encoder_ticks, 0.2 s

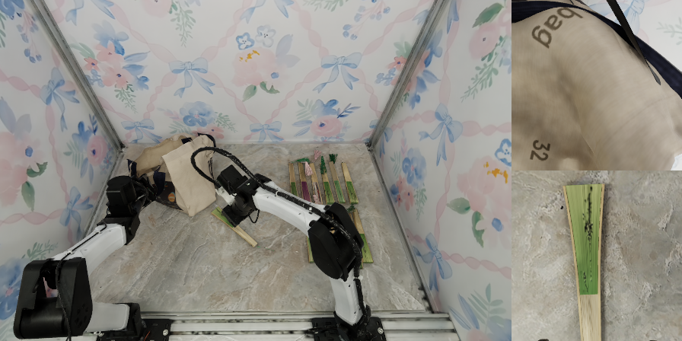R joints 45 115 95 -50 1 0, 330 21 98, 25 23 -94, 71 -71 1, 55. L joints 3 80 39 22 -4 -117, 426 330 178, 94 10 -33, 25 47 85, 7. Camera -120 -40 889, 63 0 -78, -1 -100 0
2559,3354,3131,1475,2058,2046,55,2077,2957,2494,2298,1999,714,7

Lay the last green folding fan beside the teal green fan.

2568,3358,3143,1463,2054,2043,55,2077,2957,2494,2298,1999,714,0
